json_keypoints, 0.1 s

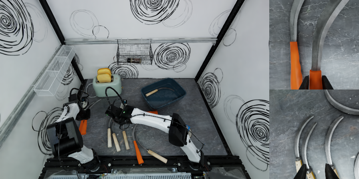R 259 154 131, 46 20 -87, -7 -96 -25, 29. L 292 415 75, 22 6 -97, 13 -99 -3, 19. Camera -125 61 883, 65 -1 -76, -1 -100 0
{"right": {"points": [203.6, 130.4, 234.7, 260.3, 177.5, 136.9, 256.8, 130.1, 124.4]}, "left": {"points": [266.5, 408.0, 191.5, 294.9, 395.8, 74.0, 289.9, 434.2, 75.2]}}

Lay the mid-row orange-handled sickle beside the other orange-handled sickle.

{"right": {"points": [176.1, 147.1, 230.0, 223.5, 195.6, 128.1, 224.6, 148.2, 117.6]}, "left": {"points": [272.7, 410.0, 189.7, 303.7, 403.7, 73.5, 301.2, 423.6, 73.5]}}
